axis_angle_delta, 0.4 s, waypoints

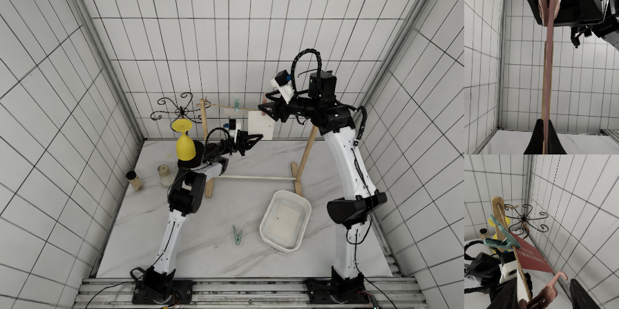R 487 -48 457, 54 81 -23, 84 -51 17, 52. L 481 -44 299, 1 -91 41, -100 1 4, 1. Camera -117 67 896, 64 0 -76, 0 -100 0

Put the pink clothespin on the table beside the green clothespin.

right position: -0.2 0.5 -0.8; rotation: 0.00 0.83 0.56 1.9; gripper: 5.1
left position: 0.0 -0.1 -0.3; gripper: 0.0
